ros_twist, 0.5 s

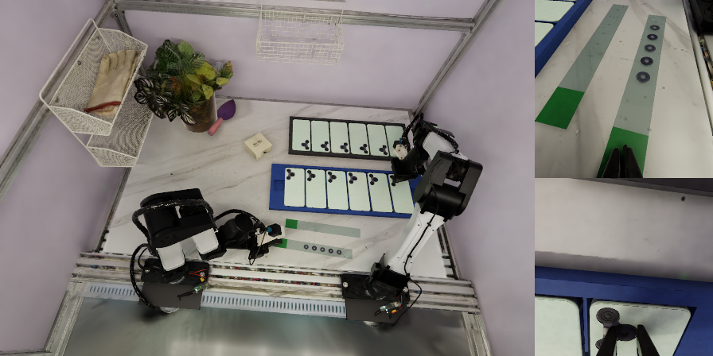R 382 -427 29, 0 0 -100, 13 -99 0, 14. L 118 -3 14, 16 -86 -49, -98 -18 -1, 2. Camera -158 34 919, 49 1 -87, 7 -100 2

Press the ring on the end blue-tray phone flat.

right_twist: {linear: {x: 0.002, y: 0.002, z: 0.030}, angular: {x: 0.02, y: 0.00, z: 0.00}}
right_gripper: {position: 0.040}
left_twist: {linear: {x: 0.000, y: 0.000, z: 0.000}, angular: {x: 0.00, y: 0.00, z: 0.00}}
left_gripper: {position: 0.004}
